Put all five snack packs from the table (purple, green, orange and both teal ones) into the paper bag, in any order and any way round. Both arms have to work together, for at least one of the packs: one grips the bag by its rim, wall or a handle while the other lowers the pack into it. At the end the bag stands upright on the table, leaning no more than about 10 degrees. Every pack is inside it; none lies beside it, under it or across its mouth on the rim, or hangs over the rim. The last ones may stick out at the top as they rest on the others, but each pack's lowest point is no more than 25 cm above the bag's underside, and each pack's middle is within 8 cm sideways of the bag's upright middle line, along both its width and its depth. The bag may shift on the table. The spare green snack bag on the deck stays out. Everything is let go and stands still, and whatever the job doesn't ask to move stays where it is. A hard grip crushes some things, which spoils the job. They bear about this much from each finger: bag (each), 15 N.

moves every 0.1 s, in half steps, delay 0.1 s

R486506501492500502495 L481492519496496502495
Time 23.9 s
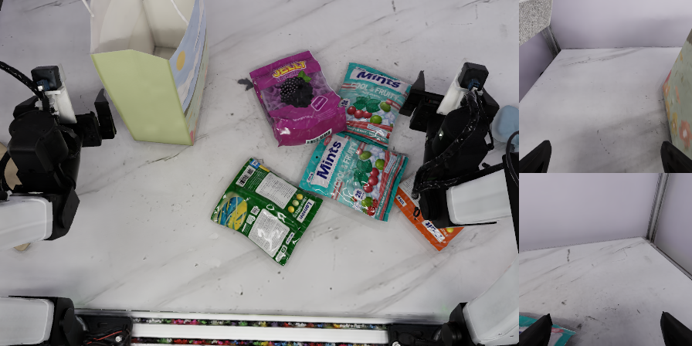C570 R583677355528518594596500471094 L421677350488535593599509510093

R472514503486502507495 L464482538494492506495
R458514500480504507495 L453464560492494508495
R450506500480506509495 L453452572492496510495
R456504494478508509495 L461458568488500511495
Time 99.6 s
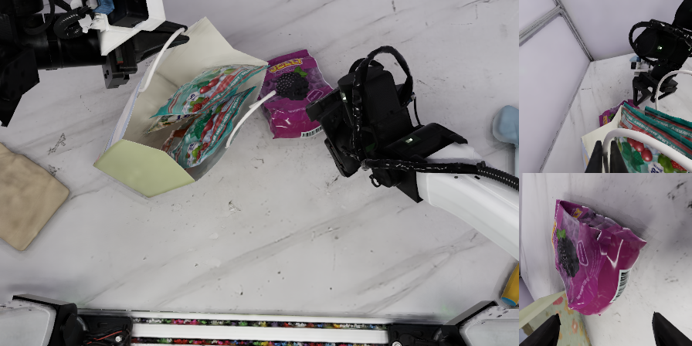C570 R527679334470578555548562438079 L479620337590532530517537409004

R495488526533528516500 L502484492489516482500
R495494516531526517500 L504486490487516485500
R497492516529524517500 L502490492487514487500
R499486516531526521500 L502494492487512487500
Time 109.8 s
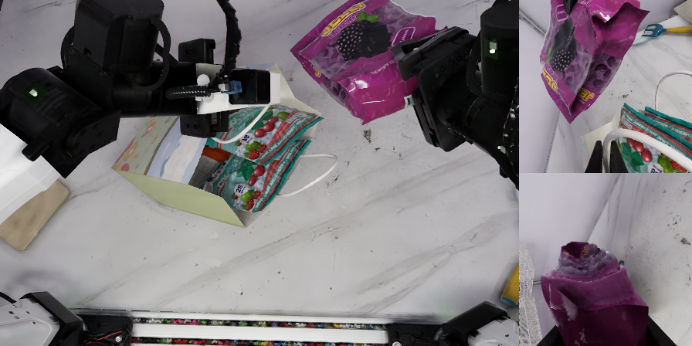C570 R543617321474564572547574451058 L504625320583548527499550413004

R478498405480466499500 L496516504508494506500
R474498411480466501500 L494516504506494506500
R470492421484468505500 L494516504506494506500
R469488431486472507500 L494516504506494506500
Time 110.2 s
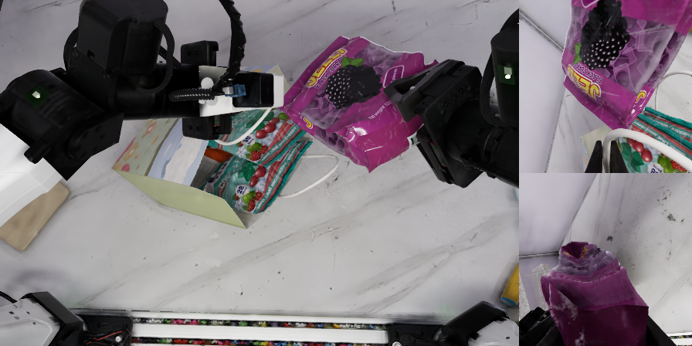C570 R540617309465572560556568452058 L504626320583549527499550413004

R469488443488474509500 L494516504506494506500
R470488451488478509500 L494516504506494504500
R472490461490480508500 L492514504504494504500
R476492467492484506500 L494514504502496506500
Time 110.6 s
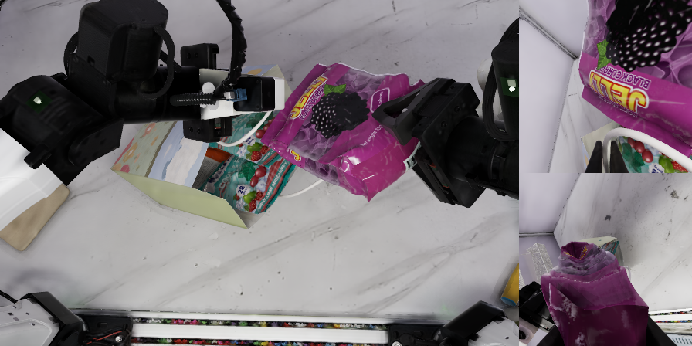C570 R536616302457574552559566454058 L504626320583548530500552415004

R479494475494488506500 L496514504
R479494479494488506500 L498510500
R479496483494490506500 L500506498
R477496483494490506500 L502504498
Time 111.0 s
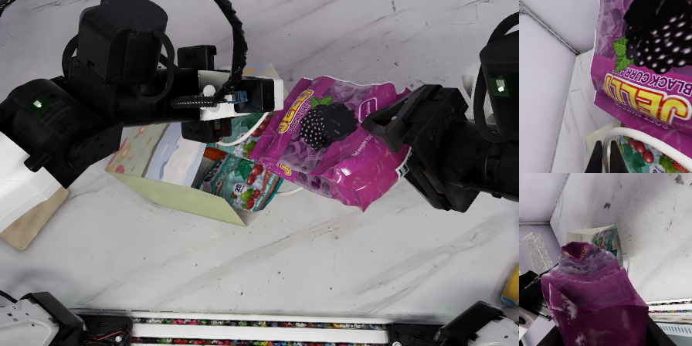C570 R533617300454576546561565455059 L503627321581549532501553416004

R477494483494490506500 L502504498
R483490485496492508500 L502504498
R489488486498494506500 L502504498
R493488486500496506500 L502504498
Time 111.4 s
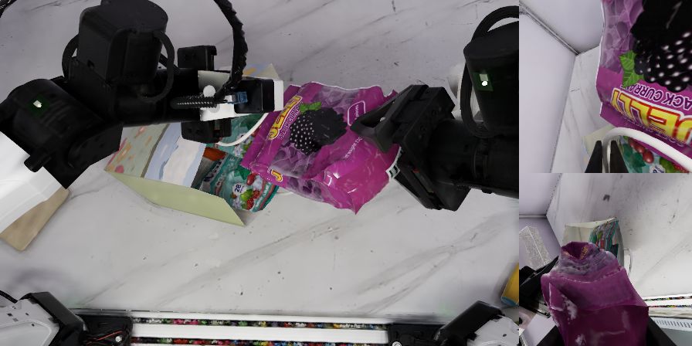C570 R531618300452577542562564455059 L503627321581549532501554416004

R495488488500498506500 L502504498
R495490488
R495490488
R497490488
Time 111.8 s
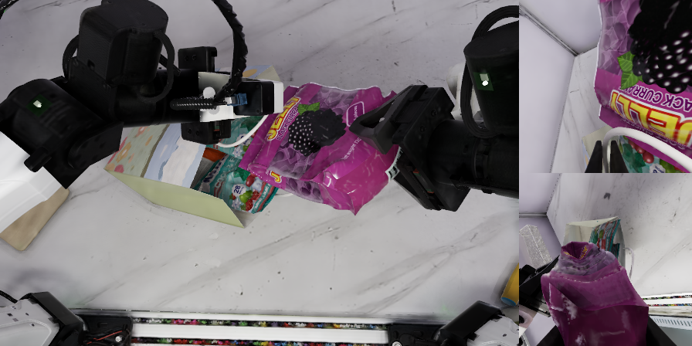C570 R530618299451576542562564455059 L503627320581549531500554416004

R500490490
R502492492
R502494496
hold
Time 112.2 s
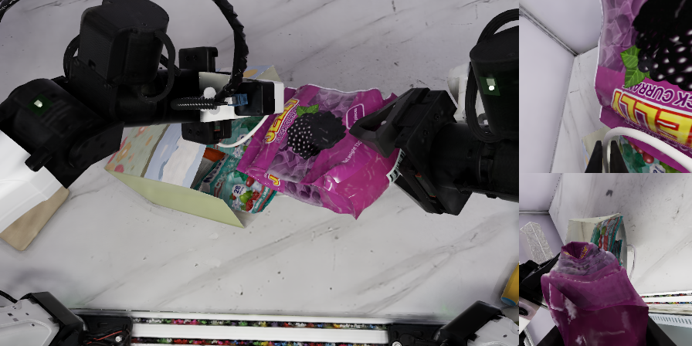C570 R530616298449575542561566456059 L503627320581549531500554416004

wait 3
R486514505496496500500
R474524509494494500500
R463540518490494500500
R455554528488496501500
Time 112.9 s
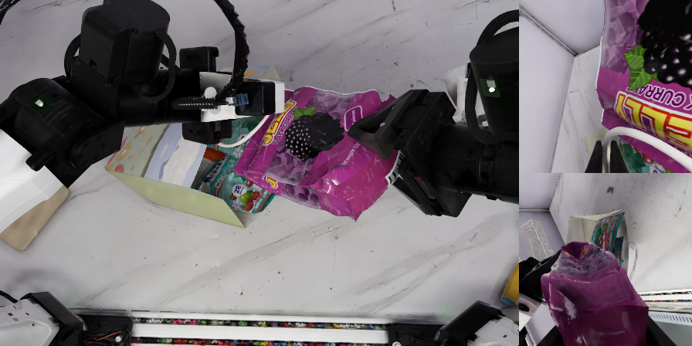C570 R529617298448575540561566456059 L504627320581550531500554416004

R452564536486498499500
R448564540488498501500
R446558545492498502500
R448552542494498502500
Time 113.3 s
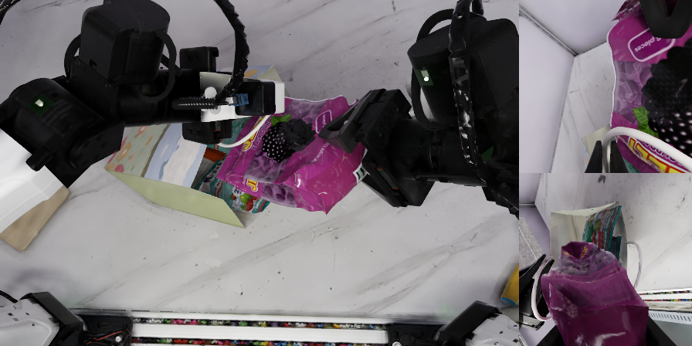C570 R523626302449579533563561452059 L504627320581550531500554416004

R458536536
R461530530
R467528526500498502500
R469530523
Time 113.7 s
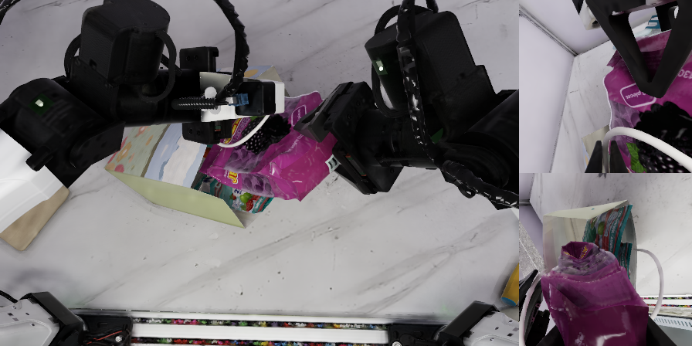C570 R517631306448580531563560451059 L504627320581550531500554416004

R473532523498498500500
R481528517
R485526515
R485524513
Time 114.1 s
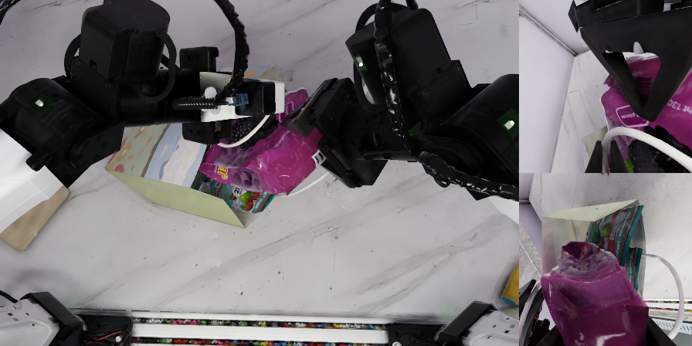C570 R514633308447579530563560451059 L504627320581550531500553416004

R483526515498498498500
R481530515
R483528513
R488520509
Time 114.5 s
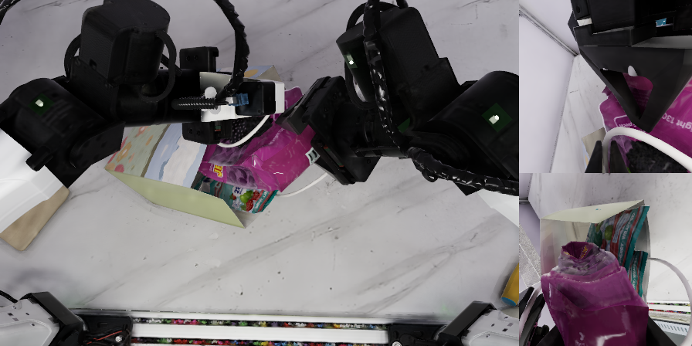C570 R512635310447580530563560451059 L504627320581550531500553415004

R494516506
R496516506498498500518
R496514506498498500518
R498516504498500498511
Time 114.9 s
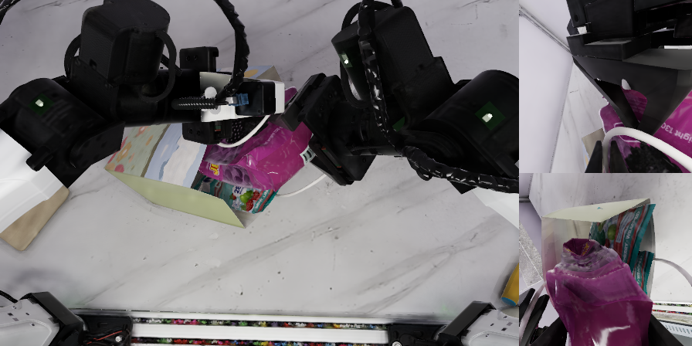C570 R511634310446579529563561452070 L504627320581550531500553415004

R502520502
R506522502496500494500
R506518502496500494500
R504510502
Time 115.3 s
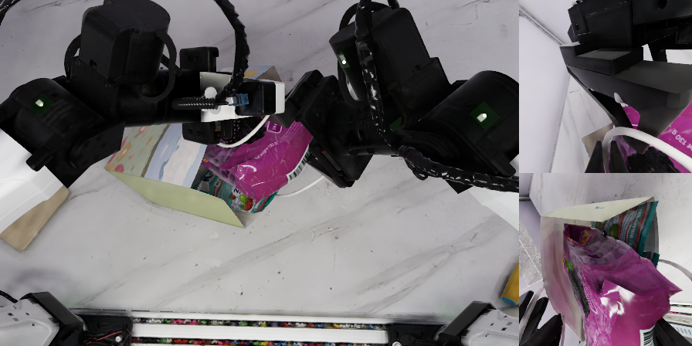C570 R510636310446579529563561452076 L504627320581550531500553415004

R504506498
R506502498
R504502498
R504502496
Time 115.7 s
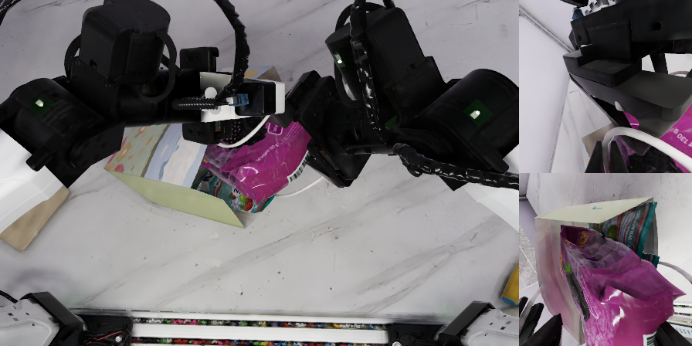C570 R510637311446579528564560452076 L504627320581550531500553415004

R504500496
R504500498
hold
hold
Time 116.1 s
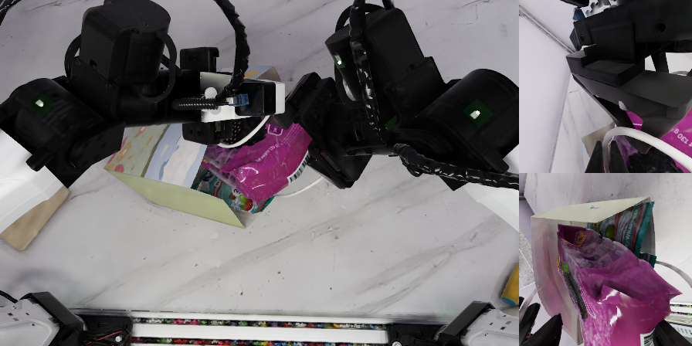C570 R510637310447580527564559452076 L504627320581550531500553415004

hold
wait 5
R512482493
R525468487
R543446480
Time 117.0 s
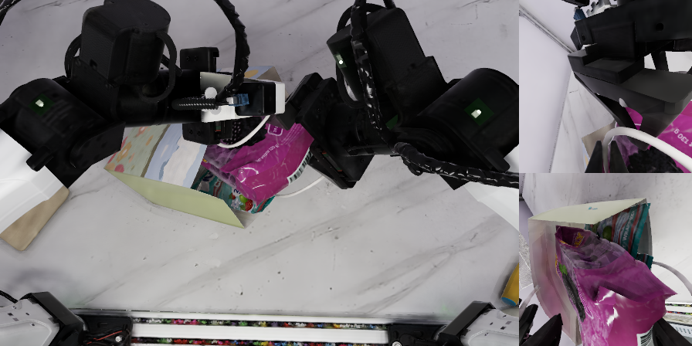C570 R511637310448581527565558451076 L504627320581550531500553415004

R555430469
R545440468
R548444462 L496490508498496496500
R550450460 L493482514496494494500
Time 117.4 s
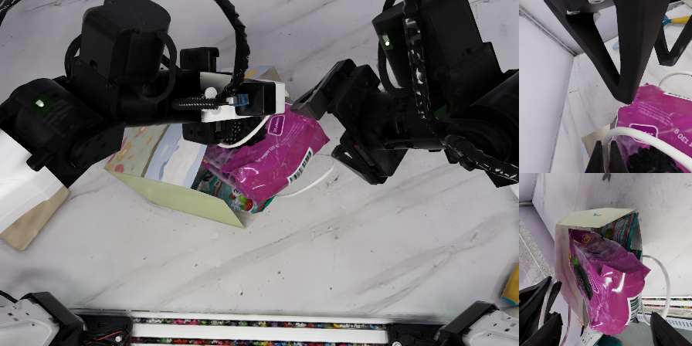C570 R519628308447580530563560451076 L504627320581550531500553415004

R543458468 L493480516496494492500
R540458464 L478466535493484482500
R540458460 L462454552489478474500
R533468468 L466456548491480474500
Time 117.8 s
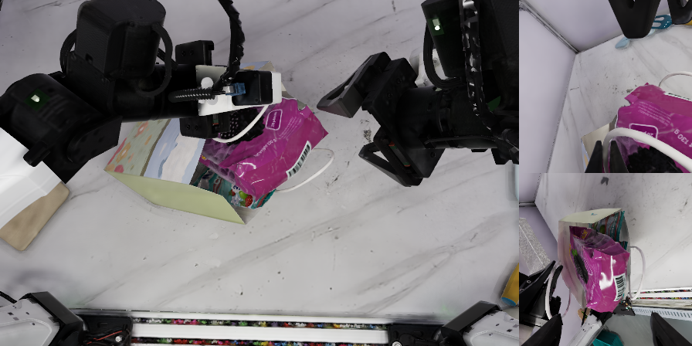C570 R525621306448580530563560451076 L502626323581549533505550414004

R521478473 L456452544491478470500
R511490475 L450450542492480466500
R505494482 L454454534495482468500
R503492488 L443458529496484466500
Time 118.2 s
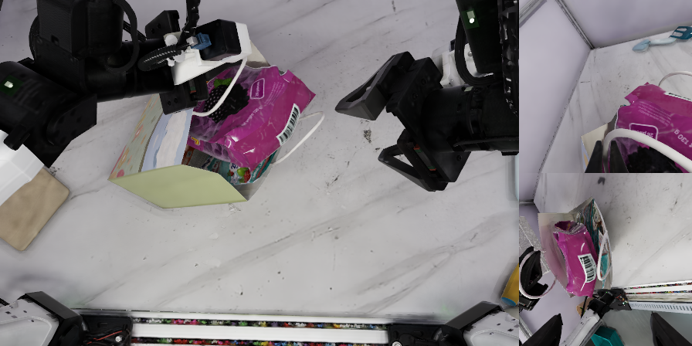C570 R529617303448580528564559451076 L494622331581543541522542412004

R500492492 L437462525498484464500
R500492492 L447466519501488468500
R500492494 L441472519500492466500
R498492494 L435478517500496464500
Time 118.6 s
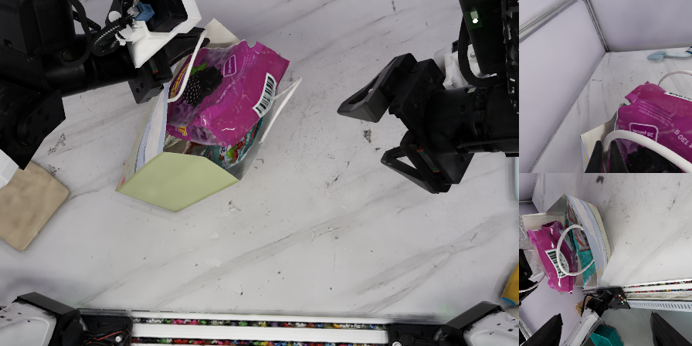C570 R529617302448581528565558451076 L484619336581534548537534414004

R500494496 L445480513503498468500
R500494496 L442488511503502468500
R500496496 L440494511503506468500
L448494508505508474500
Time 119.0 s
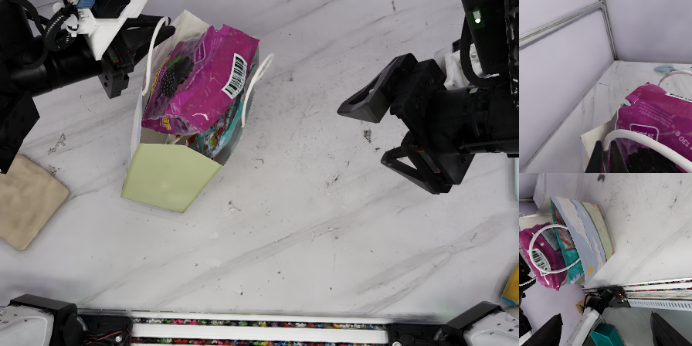C570 R529617302447580527564559451076 L473619339583523551546524415004

L446500509505508472500
L444504509505508474500
L454502508505508476500
L458504508505508478500
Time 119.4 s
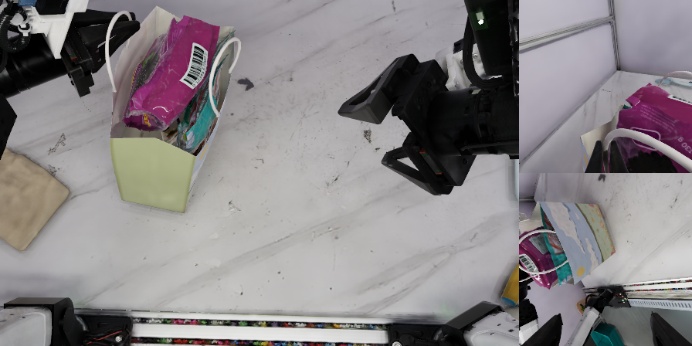C570 R529616302447580528564559452076 L463619342584513552550515415004

L464504506505508482500
L464504504505508484500
L470504501505506486500
L478504499507506488500
